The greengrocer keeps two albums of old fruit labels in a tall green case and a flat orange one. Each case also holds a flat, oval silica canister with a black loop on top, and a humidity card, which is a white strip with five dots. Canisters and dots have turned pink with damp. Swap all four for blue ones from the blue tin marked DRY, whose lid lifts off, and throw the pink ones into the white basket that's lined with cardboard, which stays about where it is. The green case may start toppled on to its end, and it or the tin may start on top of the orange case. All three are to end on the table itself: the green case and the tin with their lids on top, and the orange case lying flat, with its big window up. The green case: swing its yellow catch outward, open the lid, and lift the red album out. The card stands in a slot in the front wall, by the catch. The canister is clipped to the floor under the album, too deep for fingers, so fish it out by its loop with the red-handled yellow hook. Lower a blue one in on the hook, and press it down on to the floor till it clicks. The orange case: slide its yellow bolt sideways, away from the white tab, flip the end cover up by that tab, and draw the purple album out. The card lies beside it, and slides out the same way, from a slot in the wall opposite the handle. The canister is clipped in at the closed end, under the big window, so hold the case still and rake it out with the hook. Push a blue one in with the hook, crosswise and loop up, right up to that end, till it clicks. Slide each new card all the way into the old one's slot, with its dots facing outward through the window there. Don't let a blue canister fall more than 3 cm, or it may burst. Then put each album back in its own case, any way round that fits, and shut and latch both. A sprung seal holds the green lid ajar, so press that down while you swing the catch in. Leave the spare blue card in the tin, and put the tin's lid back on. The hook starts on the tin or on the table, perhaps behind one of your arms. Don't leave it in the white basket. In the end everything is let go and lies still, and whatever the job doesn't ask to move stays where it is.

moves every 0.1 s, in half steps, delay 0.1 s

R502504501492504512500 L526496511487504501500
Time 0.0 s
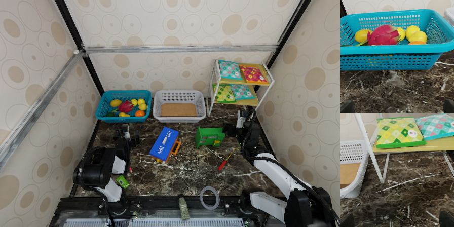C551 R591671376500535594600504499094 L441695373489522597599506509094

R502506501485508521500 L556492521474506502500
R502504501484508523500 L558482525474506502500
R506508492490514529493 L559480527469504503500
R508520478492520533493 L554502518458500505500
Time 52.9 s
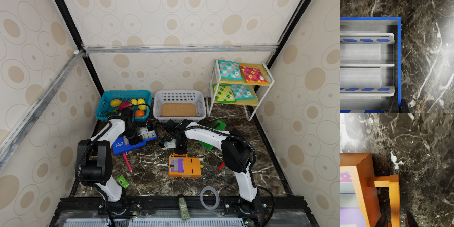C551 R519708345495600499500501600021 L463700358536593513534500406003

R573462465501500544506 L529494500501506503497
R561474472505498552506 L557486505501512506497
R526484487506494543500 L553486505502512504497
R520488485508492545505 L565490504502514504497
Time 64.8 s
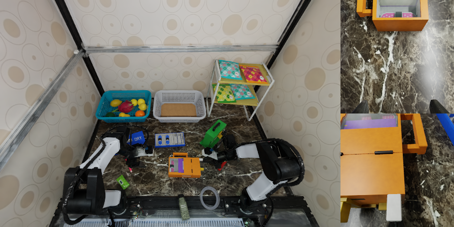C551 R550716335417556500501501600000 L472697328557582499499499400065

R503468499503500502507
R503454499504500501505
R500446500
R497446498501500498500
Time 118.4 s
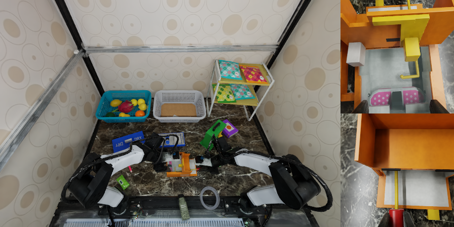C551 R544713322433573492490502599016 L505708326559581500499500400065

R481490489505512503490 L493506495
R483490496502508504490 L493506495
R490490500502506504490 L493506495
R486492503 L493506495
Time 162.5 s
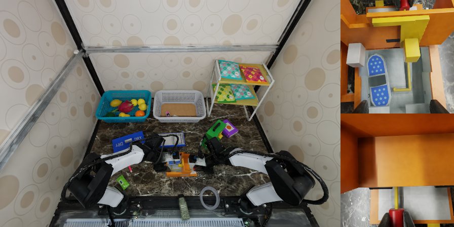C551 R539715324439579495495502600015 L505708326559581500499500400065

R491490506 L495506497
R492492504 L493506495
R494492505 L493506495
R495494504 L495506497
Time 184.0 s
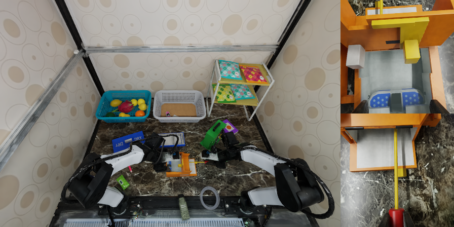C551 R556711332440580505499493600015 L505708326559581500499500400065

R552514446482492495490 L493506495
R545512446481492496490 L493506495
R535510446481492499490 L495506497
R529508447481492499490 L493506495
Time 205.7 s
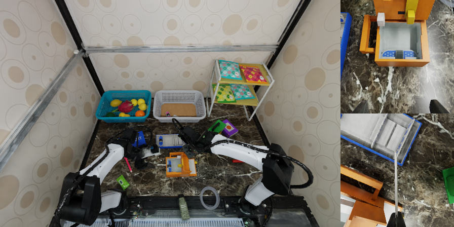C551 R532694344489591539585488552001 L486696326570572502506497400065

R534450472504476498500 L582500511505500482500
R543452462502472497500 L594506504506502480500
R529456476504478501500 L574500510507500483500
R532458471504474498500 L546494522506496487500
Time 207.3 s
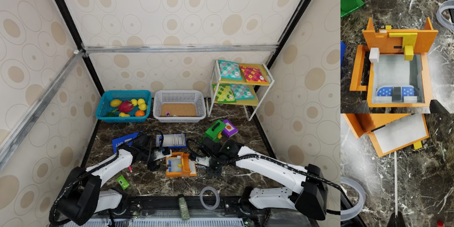C551 R554695317494599511525491596001 L500698326576565503505499400065

R485516507497472498500
R483516510496474499500
R482512512497480501500
R481508514499482502500
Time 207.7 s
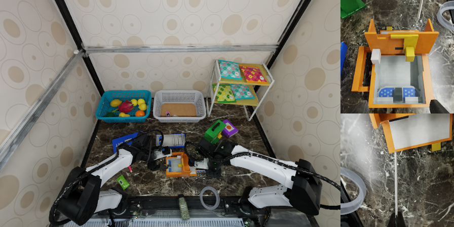C551 R555700315498600504510496599001 L501698327576565504505499400065

R480504515499484502500
R477504516497484501500
R474502516496484502500
R470498518498484503500
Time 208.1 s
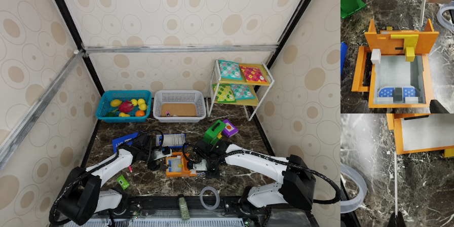C551 R555704314502600499501501600001 L501698327576565504505499400065

R470490523503488507500
R471484524506492509500
R475480522508498510500
R477480523508500510500
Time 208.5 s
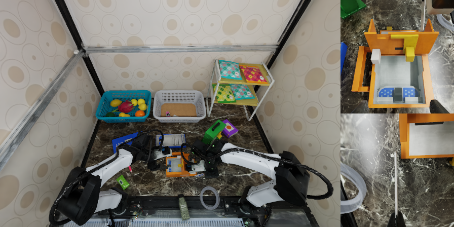C551 R554705315504600496495504600001 L501698327576565504505499400065

R477480523508500510500
R477480523508500510500
R479482520506500509500
R488490511504502505500
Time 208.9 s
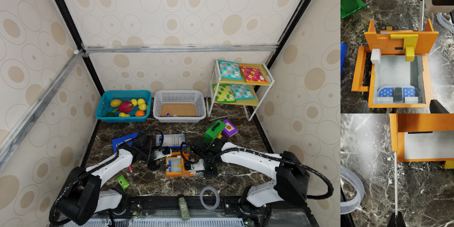C551 R552704316501600498494502600001 L501698327576565504505499400065

R497496505
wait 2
R496502502 L501518498
R493504503500500500500 L501532496
R492506504 L501540496500498500500
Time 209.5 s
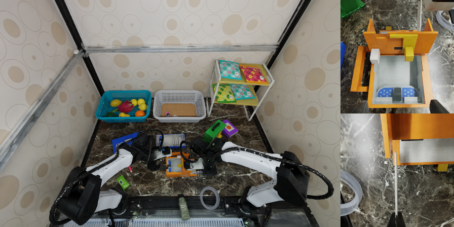C551 R550703317500600499494501600001 L501698326576565503505499400065

R491508503 L499542494
R489508502 L499538497
R489508502499498502500 L499532502
R491506503 L499526502
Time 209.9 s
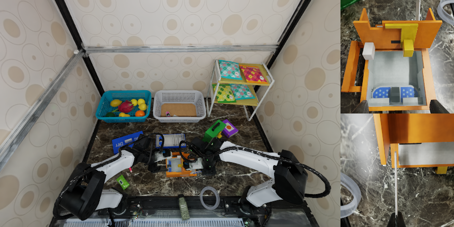C551 R550704318500600499494501600001 L501703326576565502504498400065

R494504501 L497526501
R496504499 L498526499
R496502499 L497530498
L497526498
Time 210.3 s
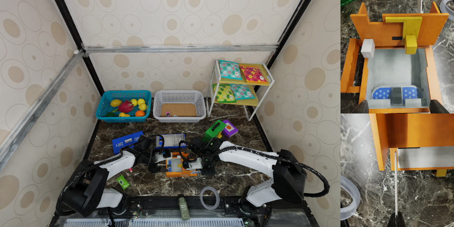C551 R549704318499600499494501600001 L501706326576565503504499400065

L497520498
L497514498
L495512497
L495514494
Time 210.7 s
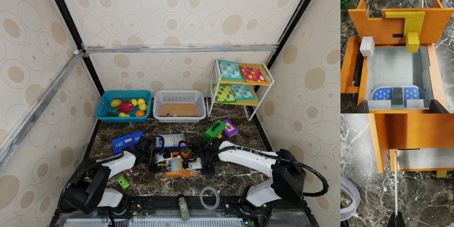C551 R549705318500600498494502600001 L501707326576564503504500400065

L495514494
L496512495
L493510495
L493510495
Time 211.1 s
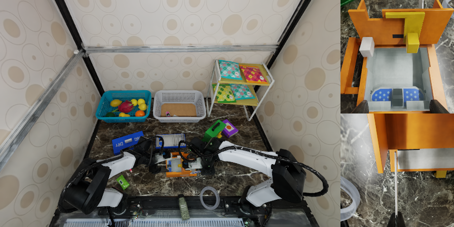C551 R549704318499600498494502600001 L502707326577563504505500400065

L493510495
L493510495
L493510495
L493510495
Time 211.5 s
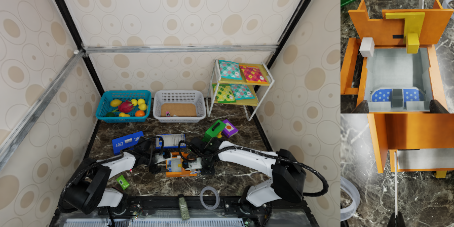C551 R549705318499600498494502600001 L502707326578563504505500400065

L493510495
R497502501 L493510495
R493502500 L493510495
R490502498 L493510495
R487502498 L493510495
R491502496 L493510495
R493502495 L493510495
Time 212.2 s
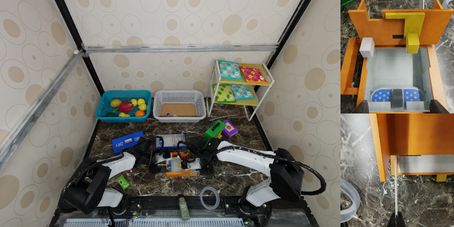C551 R547705318500600498493502600001 L502707326578563504505500400065

R496502492 L493510495
R498502492 L493510495
R496502495 L493510495
R496502499 L493510495
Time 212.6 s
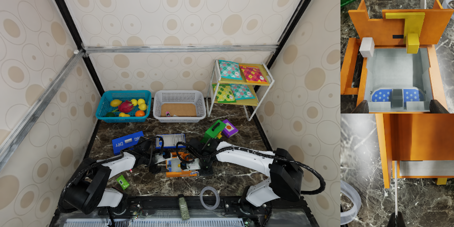C551 R546705317499600499492501600001 L502707326578563504505500400065

L493510495
L493510495
L493510495
L493510495
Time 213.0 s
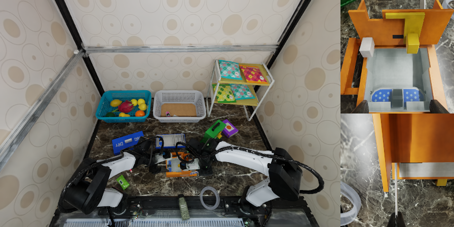C551 R546705317500600498492502600001 L502707326578563504505500400065

L493510495
L493510495
L493510495
L493510495
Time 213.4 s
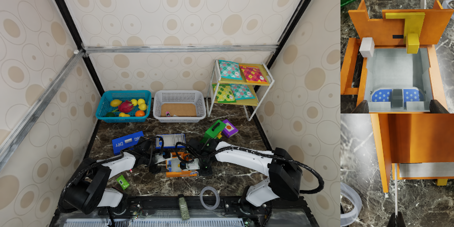C551 R546705317500600498494502600001 L502707326578563504505500400065

R503506499500498510500 L493510495
R504510501499496519500 L493510495
R507514500498496523500 L493510495
R509516497500496529500 L493510495
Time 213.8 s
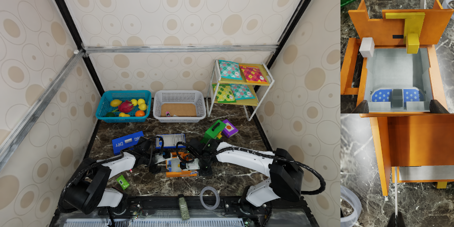C551 R545706317495600498494502600001 L502707326578563504505500400065

R507518497500494532500 L493510495
R504518498501494530500 L493510495
R501520498500494532500 L493510495
R499522497499492533500 L493510495
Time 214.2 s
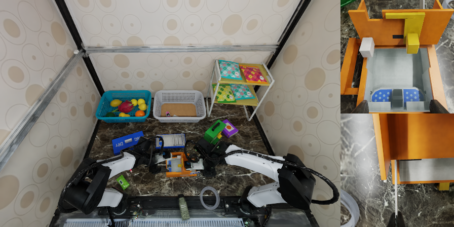C551 R547708317481598498495501600001 L502707326578563504505500400065

R499520497500492532500 L493510495
R497522498500492532500 L493510495
R494522498502492533500 L493510495
R495522497502494533500 L493510495
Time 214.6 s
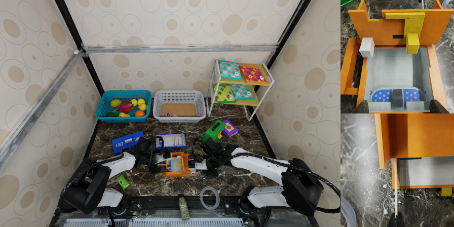C551 R547710317466594496494502600001 L502707326578563504505500400065

R492522497503494531500 L493510495
R488520496502494528500 L493510495
R490518498503494524500 L493510495
R488514496503494517500 L493510495
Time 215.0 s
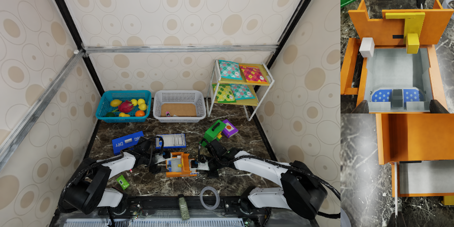C551 R545713317452588495494502600001 L502707326578563504505500400065

R486512495503496514500 L493510495
R485510497502496511500 L493510495
R483508496502498508500 L493510495
R482508497 L493510495
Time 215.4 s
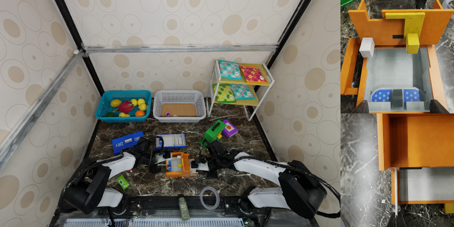C551 R544713317447585495493501600001 L502707326578563504505500400065

R482506497 L493510495
R484506499 L493510495
R484504499 L493510495
R484504499 L493510495
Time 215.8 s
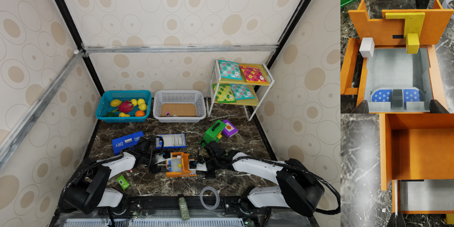C551 R541714317446584495492501600001 L502707326578563504505500400065

R484504499 L493510495
R483504500 L493510495
R486504500 L493510495
R486502500 L493510495
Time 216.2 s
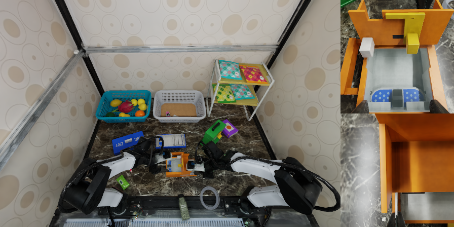C551 R538714317445584495492501600001 L502707326578563504505500400065

R486502500 L493510495
R484502501 L493510495
R483502500 L493510495
R483504500 L493510495
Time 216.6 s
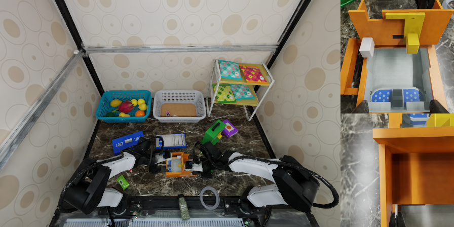C551 R536714317446584495493501600001 L502707326578563504505500400065

R483502500 L493510495
R490502500 L493510495
R492502502 L493508495
R493504503 L493508495
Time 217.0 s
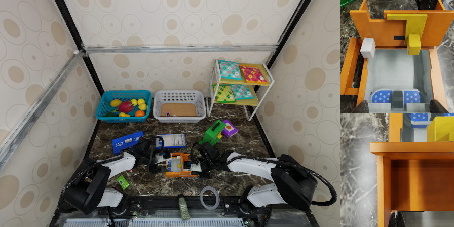C551 R534714316446584495493501600001 L502707326578563504505500400065

R493502503 L493508495
R495504504 L493508495
R495504504 L493508495
R495504504 L493508495
R495502504 L493508495
R495502504504498501516 L493508495
R495504504504498501516 L493508495
R495502504504500501512 L493508495
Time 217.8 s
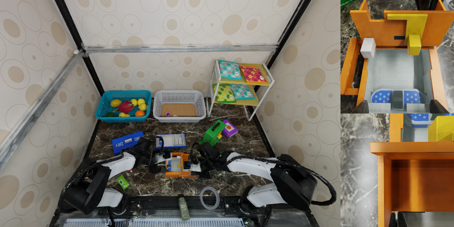C551 R534714316446584494492502600009 L502707326578563504505500400065

R497496508 L493508495
R498496506 L493508495
R501496503 L493508495
R522458503 L493508495
